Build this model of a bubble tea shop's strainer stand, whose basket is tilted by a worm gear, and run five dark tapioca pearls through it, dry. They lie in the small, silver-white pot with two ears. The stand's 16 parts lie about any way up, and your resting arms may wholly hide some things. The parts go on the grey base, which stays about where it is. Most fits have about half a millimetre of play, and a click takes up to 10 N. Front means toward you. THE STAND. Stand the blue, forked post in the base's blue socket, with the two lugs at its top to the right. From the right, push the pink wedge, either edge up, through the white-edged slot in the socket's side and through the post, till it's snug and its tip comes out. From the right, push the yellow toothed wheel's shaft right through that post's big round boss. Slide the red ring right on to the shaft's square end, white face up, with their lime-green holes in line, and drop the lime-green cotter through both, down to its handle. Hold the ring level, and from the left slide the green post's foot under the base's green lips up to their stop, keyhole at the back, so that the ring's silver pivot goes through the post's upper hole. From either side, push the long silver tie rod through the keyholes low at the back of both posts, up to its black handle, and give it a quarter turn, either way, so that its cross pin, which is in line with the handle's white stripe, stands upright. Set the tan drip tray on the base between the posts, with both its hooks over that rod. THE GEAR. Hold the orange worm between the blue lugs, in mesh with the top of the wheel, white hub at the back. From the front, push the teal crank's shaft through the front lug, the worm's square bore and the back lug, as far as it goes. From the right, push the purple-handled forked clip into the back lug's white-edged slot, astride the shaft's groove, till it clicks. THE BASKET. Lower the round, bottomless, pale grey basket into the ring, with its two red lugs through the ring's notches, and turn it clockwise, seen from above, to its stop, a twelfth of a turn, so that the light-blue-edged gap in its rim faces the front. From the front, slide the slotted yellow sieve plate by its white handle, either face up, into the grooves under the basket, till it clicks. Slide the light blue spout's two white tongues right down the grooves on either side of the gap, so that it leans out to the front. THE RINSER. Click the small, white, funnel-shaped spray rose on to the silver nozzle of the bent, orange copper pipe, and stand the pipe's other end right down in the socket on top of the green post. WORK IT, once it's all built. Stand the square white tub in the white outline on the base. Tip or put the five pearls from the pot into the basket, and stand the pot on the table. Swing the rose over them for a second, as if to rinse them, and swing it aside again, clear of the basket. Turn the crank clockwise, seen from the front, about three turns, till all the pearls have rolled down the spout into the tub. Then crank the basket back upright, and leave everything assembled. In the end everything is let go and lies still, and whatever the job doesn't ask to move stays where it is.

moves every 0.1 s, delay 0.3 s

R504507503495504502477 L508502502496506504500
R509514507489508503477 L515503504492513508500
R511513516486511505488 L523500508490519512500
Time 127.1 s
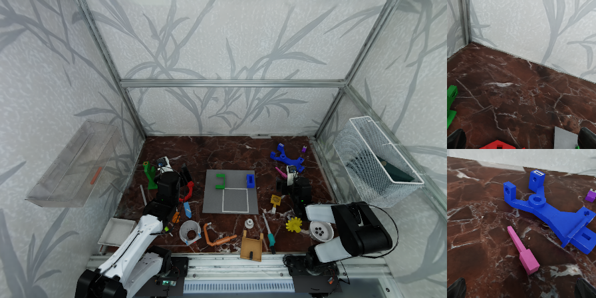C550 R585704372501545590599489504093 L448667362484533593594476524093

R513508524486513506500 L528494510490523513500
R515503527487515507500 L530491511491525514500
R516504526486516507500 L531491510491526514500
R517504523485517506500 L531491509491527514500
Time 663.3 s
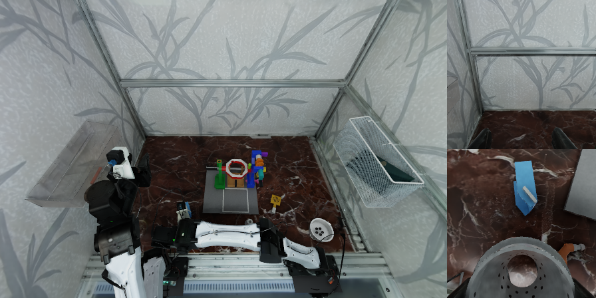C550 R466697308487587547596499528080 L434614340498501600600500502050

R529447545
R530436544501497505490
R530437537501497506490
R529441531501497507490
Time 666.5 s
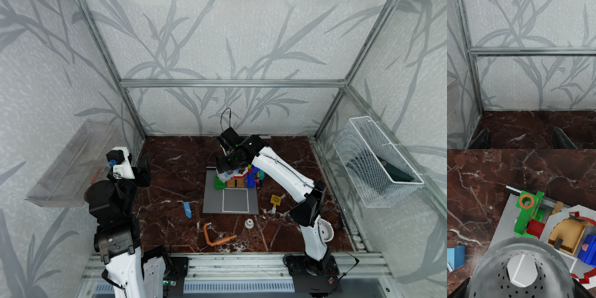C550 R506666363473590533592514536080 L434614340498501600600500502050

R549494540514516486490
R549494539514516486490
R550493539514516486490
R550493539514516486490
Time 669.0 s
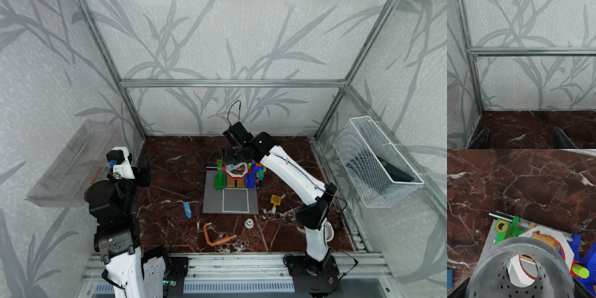C550 R514655370480583552596506527080 L434614340498501600600500502050

R502507507500501498490
R499509505500500498490
R498509505500500498490
R498506504
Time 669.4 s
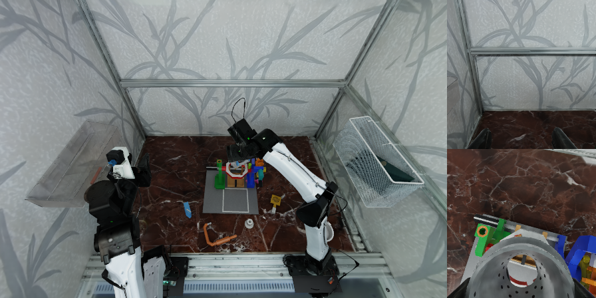C550 R520657373485584552597503524080 L434614340498501600600500502050

R498506504501500499490
R499506503501500499490
R498506504501500499490
R498508504500500499490
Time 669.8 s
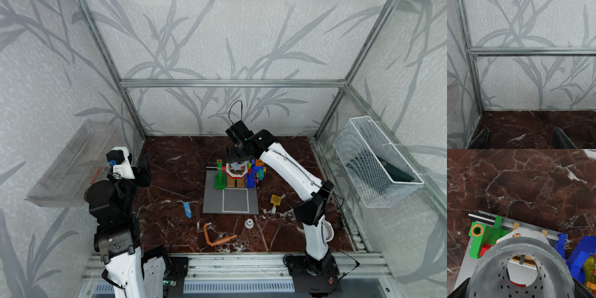C550 R519660374487586549597501524080 L434614340498501600600500502050

R498506505
R498503504
R499499503
R499497503
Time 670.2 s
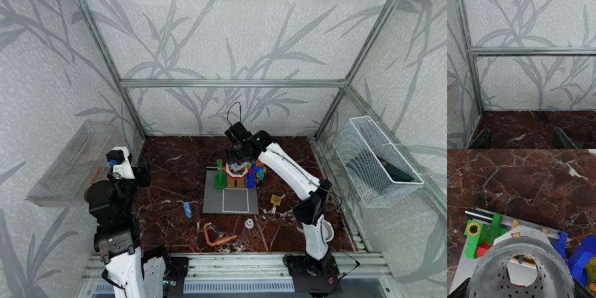C550 R519663374488587548597500524080 L434614340498501600600500502050

R499497503
R499497503
R499497503
R500496503
R500495502
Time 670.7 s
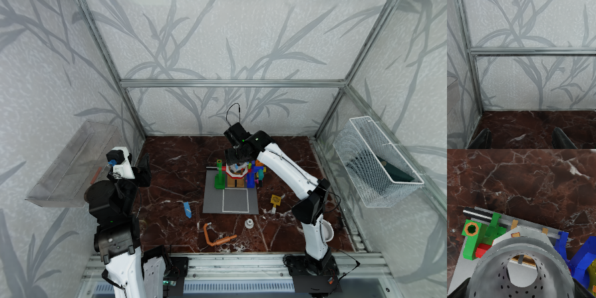C550 R519664374489588547597499524080 L434614340498501600600500502050

R500495501
R501495500
R501495500
R501495499
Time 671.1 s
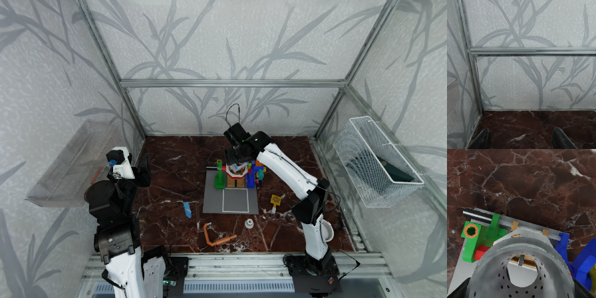C550 R519665375489587548597499524080 L434614340498501600600500502050

R501494499
R501494499
R501494499
R501494499
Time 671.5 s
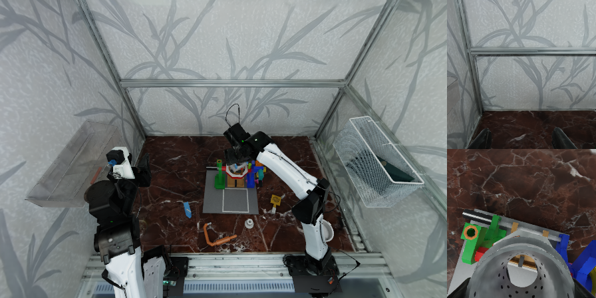C550 R518665375489587548597499524080 L434614340498501600600500502051

R501495499
R501496499
R500498499
hold
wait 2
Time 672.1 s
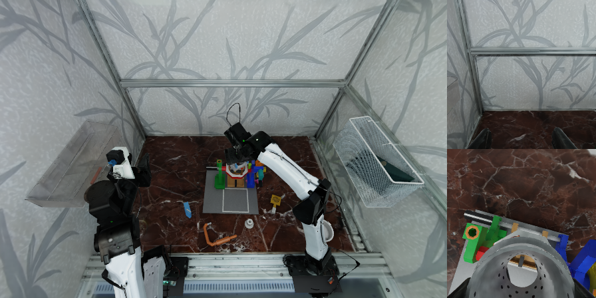C550 R519664375488586549597500524080 L434614340498501600600500502051

R500503500500501499490
R500505501
R500508501
R499510500499502499490
R498510500
R498507500
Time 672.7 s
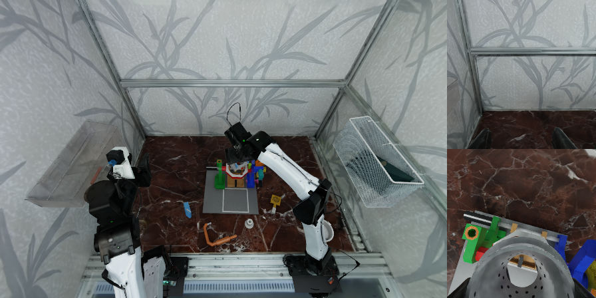C550 R519664375489586549597499524080 L434614340498501600600500502051

R499507500
R499507500499501500490
R498504500
R498502500
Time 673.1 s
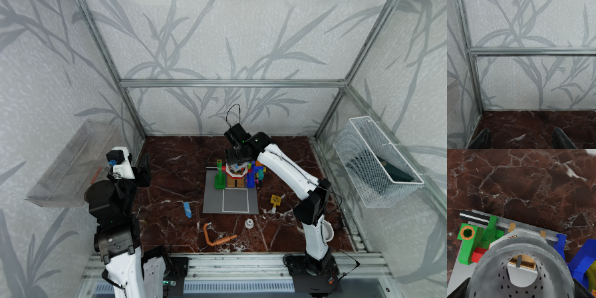C550 R519666375490587549597498523080 L434614340498501600600500502050

R498502501
R498503501
R498504501
R498505500
R499506500
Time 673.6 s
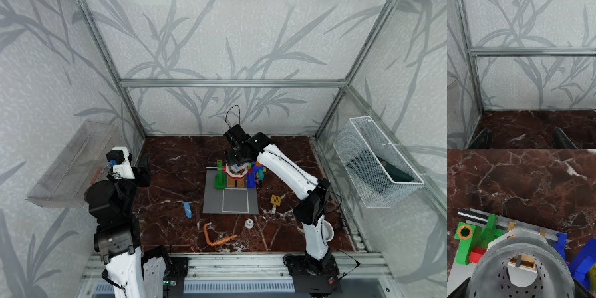C550 R519666375491587549597498523080 L434614340498501600600500502051

R499505499
R499504499
R500503498
hold
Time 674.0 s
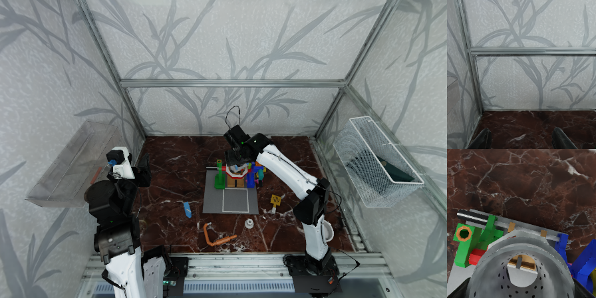C550 R519668375491587548597498522080 L434614340498501600600500502051

R500498499
R499497499
R499497499
R499497499
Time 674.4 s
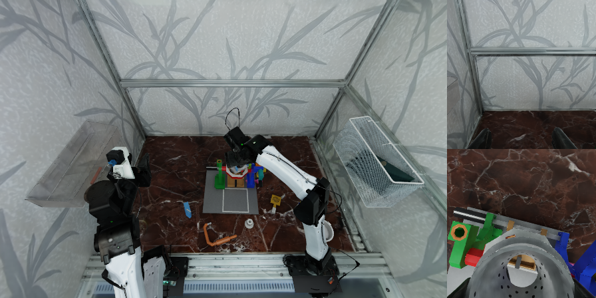C550 R519670375491587548597498522080 L434614340498501600600500502051

R500498499
R500498499
R499498499
hold
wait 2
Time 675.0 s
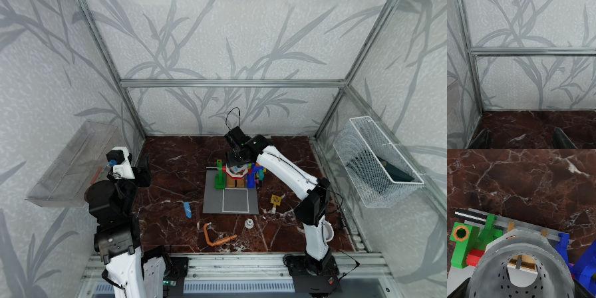C550 R519669375491587549598498522080 L434614340498501600600500502051

R498503501
R498506502501500501490
R498509502
R498511501
R498507502
R498504502500499501490
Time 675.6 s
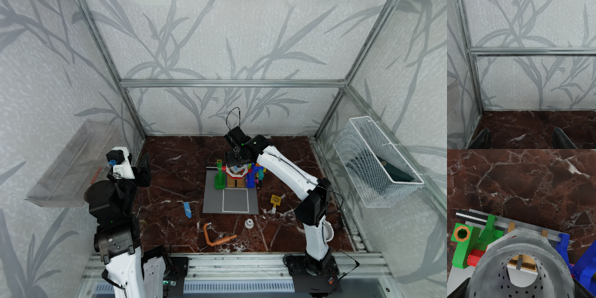C550 R519669375490587549598499522080 L434614340498501600600500502051

R499504501
R500505499500499500490
R500505499
R500503500
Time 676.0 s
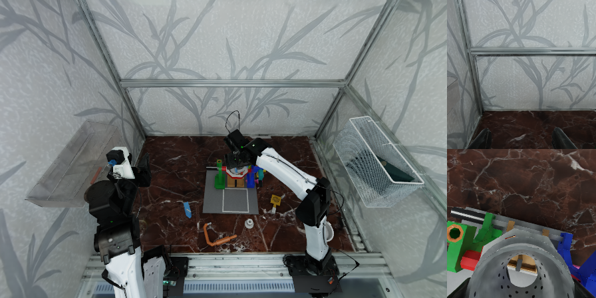C550 R519673375491587549598498522080 L434614340498501600600500502051

hold
hold
hold
hold
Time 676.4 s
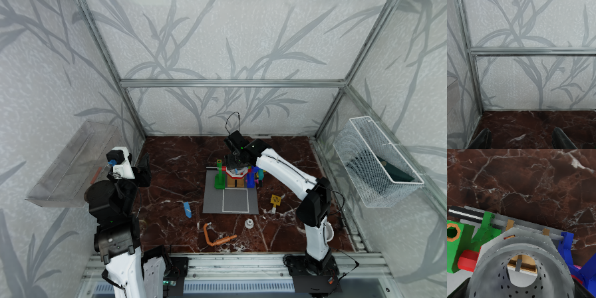C550 R519674375491587548598498522080 L434614340498501600600500502051

R498502501
R497503502501499502490
R498505501501499501490
R499508500500499500490
R500507499499500499490
R501506499
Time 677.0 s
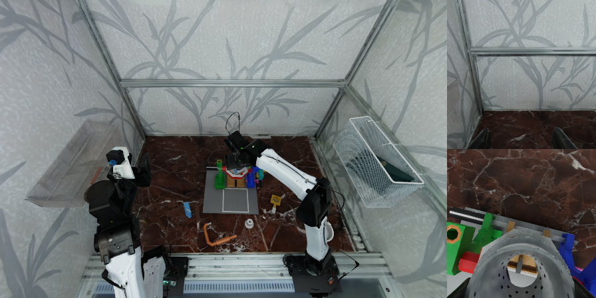C550 R519675375490587549598499522080 L434614340498501600600500502051

R501506499
R501506499
R501506499
R500506499
R501506499
R501506499
R501506499
R501506499
R501505499
R501505499
R501505499
R500505499
R501505499
R501505499
R501505499
R501505499
R501505499
R500504500499496499490
R500504500499492499490
R500504499499492499490
R499502499499493500490
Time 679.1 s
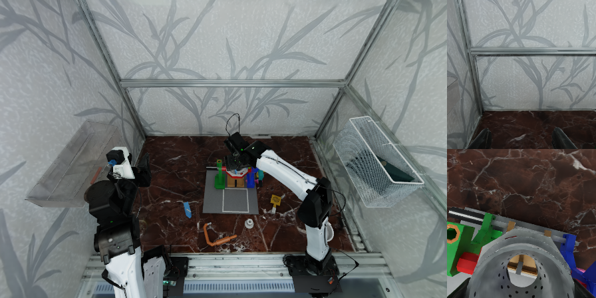C550 R519676375490586550598498522080 L434614340498501600600500502051

R499496500500496501490
R499494500500497501490
R499494500500497501490
R499494500500497501490
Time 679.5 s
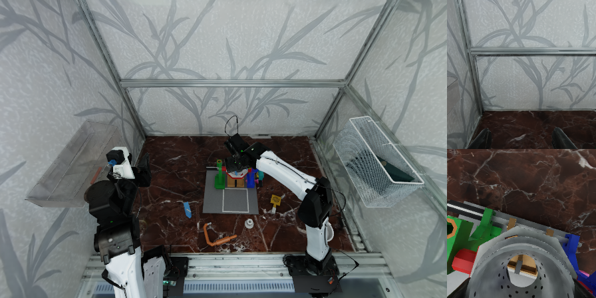C550 R519678375489587548596497527080 L434614340498501600600500502051

R499494500500497501490
R499494500
R499494500
R499494500
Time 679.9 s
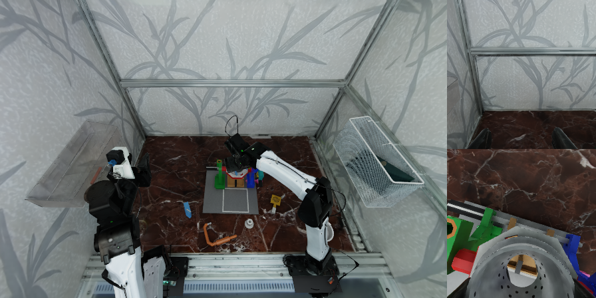C550 R519678375489587548596498527080 L434614340498501600600500502051

R500494500
R500494500
R499494500
R500494500
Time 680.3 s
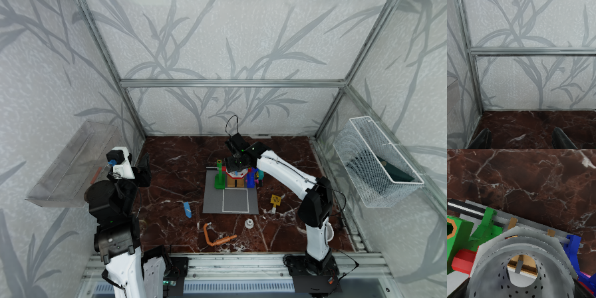C550 R519678375488588547596498528080 L434614340498501600600500502051

R500495500
R500495501
R500495501
R503496505503505501490
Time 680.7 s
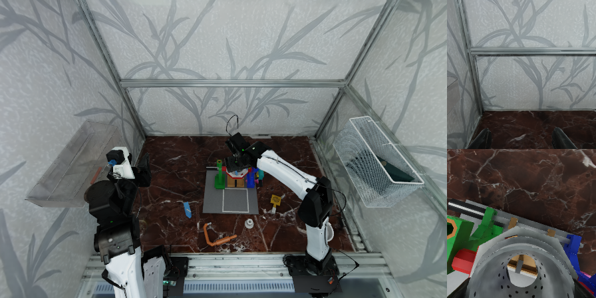C550 R519678375487588546596499528080 L434614340498501600600500502051

R505498508504510502490
R506506504501508500490
R506512501499507498490
R506513500499506498490
R505514500499505498490
R504516499498503498490
R503518498498502498490
R502520497498501497490
R502521497498501497490
R502522497498502497490
R501516499500502499490
R500510502502502500490
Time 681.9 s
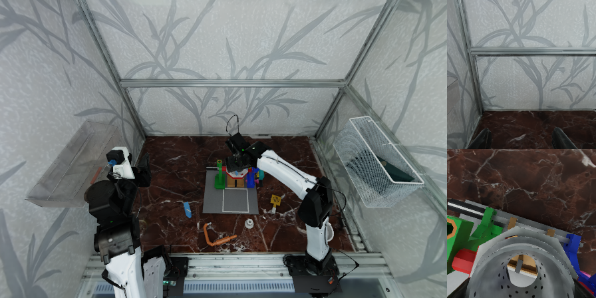C550 R519678375488588546596499528080 L434614340498501600600500502051

R500510502
R500510502
R500510502
R500510502
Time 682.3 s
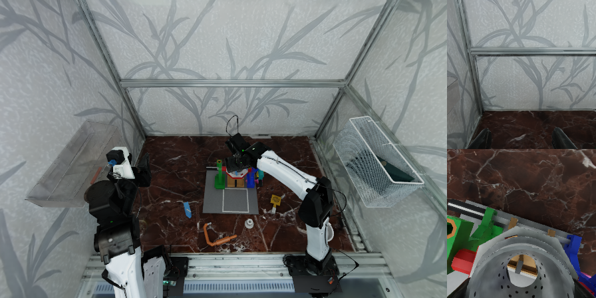C550 R519678375487587547596499528080 L434614340498501600600500502051

R500510502
R500510502
R501508502
R501506501
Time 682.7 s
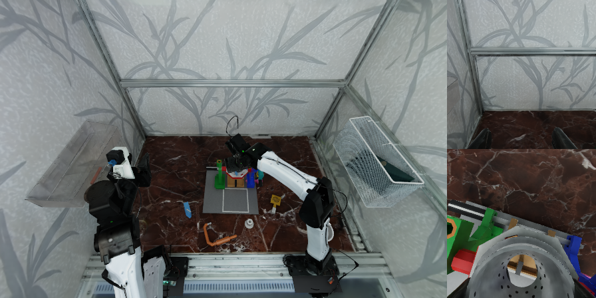C550 R519679375487587548596499528080 L434614340498501600600500502051

R501504501
R500504501
R501504497497503501490
R502503494495505502490
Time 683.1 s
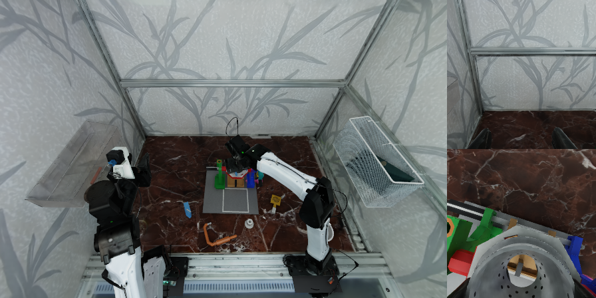C550 R519680375487587549596498528080 L434614340498501600600500502051

R504511491493505500490
R506517488491504499490
R506517488491503498490
R505517489491503499490
R505517489491503499490
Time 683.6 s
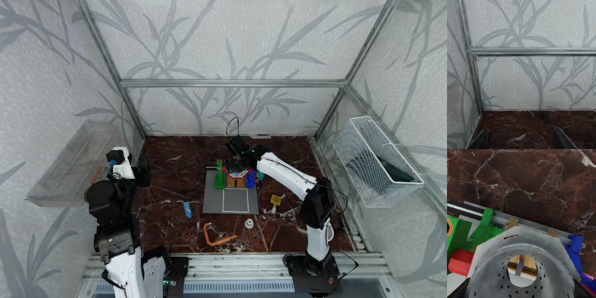C550 R519680375488587548596499527080 L434614340498501600600500502051

R505518488492503499490
R504519488492503499490
R501511492495502500490
R500502496498501501490
